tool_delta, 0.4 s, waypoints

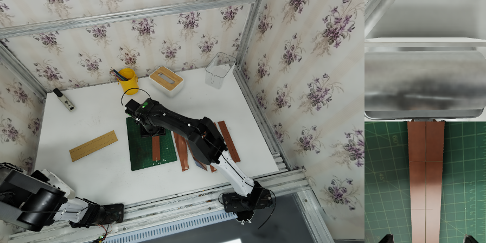R -138 811 408, -1 99 13, 99 0 10, 57. L -580 821 163, -12 99 7, 55 1 84, 22. Camera 877, -1 86 51, 100 1 0

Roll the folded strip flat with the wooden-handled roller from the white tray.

R500500500500500500501 L492500519500499500478
